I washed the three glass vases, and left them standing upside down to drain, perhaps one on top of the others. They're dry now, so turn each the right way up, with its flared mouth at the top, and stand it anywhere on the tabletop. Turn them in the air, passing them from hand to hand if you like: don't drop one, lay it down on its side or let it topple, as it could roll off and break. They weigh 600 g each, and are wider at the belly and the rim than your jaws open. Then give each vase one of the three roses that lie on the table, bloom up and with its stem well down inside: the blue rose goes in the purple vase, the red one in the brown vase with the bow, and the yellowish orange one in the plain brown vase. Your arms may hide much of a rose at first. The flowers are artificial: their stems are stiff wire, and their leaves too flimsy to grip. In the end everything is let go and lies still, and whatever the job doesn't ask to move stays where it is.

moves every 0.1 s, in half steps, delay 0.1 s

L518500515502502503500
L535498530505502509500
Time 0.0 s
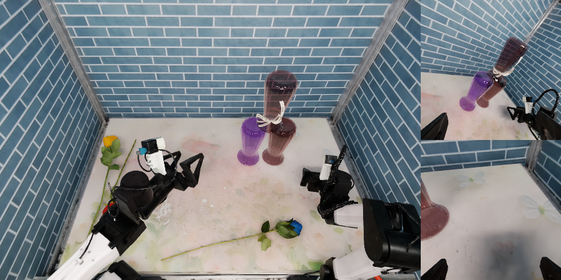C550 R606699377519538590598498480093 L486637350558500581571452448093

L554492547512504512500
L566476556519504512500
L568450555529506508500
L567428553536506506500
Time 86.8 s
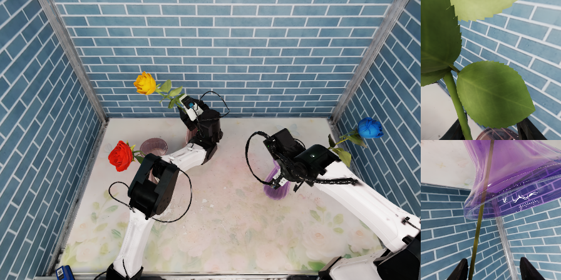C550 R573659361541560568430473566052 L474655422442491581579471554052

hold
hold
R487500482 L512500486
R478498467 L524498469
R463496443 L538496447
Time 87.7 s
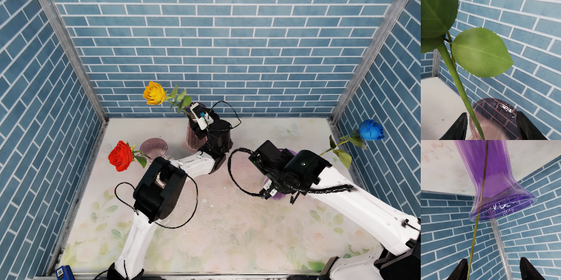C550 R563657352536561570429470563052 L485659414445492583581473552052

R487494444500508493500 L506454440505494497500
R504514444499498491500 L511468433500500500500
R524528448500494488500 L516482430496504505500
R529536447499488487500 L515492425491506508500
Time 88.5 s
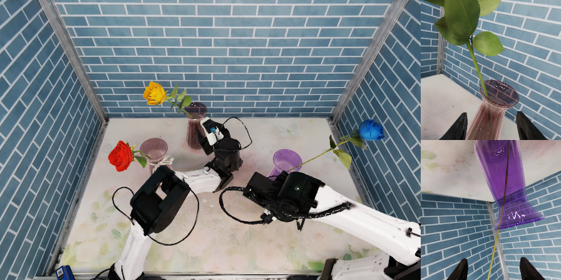C550 R561664338534562571422476558052 L492660398449493586585480549052

R528512476495500484500 L496488467496504505500
R528510476495500484500 L497488469496504505500
R527508479496500486500 L497492472496504505500
R527508479496500486500 L495492473496504505500
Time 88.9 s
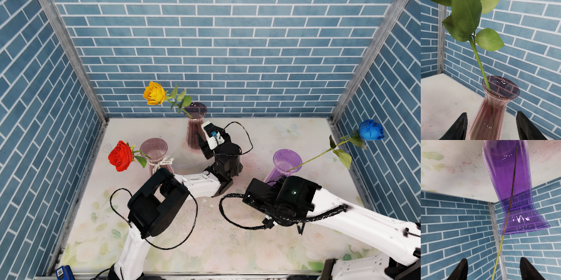C550 R562666336536562570421480558052 L493661394451494587586483547052

R526508477496500486500 L495490473496504505500
R525506480496500486500 L497488476
R525502483497500488500 L496486481
R522500487498500489500 L493484485
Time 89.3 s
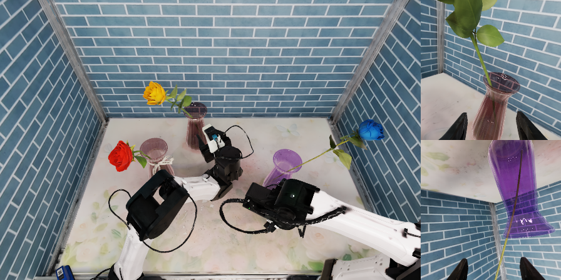C550 R563668335537562569421483558052 L494662392453494588587484546052

R521498488498500489500 L490486487
R521498488498500489500 L490484487
R519498489498500489500 L490484487
R518498491499500491500 L494484490
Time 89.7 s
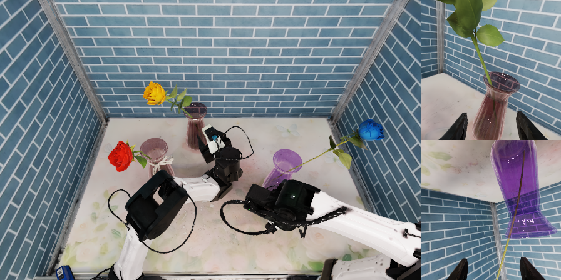C550 R564668334538562569420485558052 L493661391453494588587484546052

R511496495 L497492495
R508498498
L500510500
L500508500
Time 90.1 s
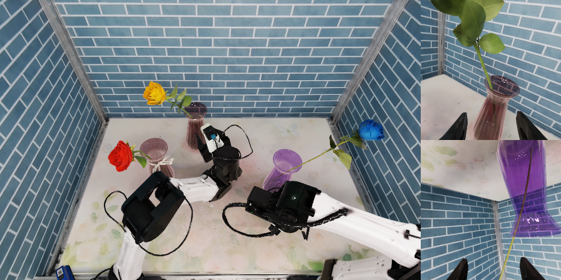C550 R566668333540561569420487558052 L493659391453494588587484546052

L500504500
hold
hold
hold
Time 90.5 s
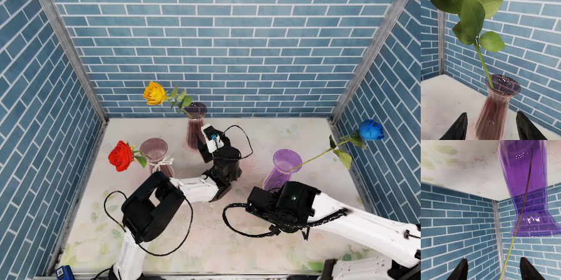C550 R566668333540561569420487558052 L493660391453494588588485546052

hold
hold
hold
hold
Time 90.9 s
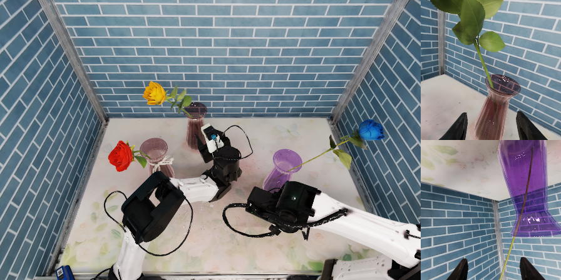C550 R566668333540561569420487558052 L493660391453494588588485546052

hold
hold
hold
hold
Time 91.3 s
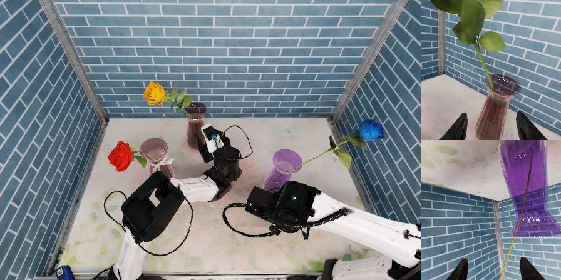C550 R566668333540561569420487558052 L493660391453494588588485546052

hold
hold
hold
hold
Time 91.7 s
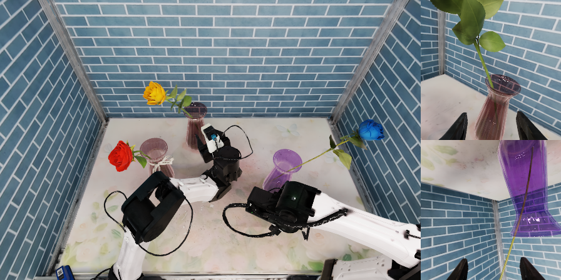C550 R566668333540561569420487558052 L493660391453494588588485546052

done
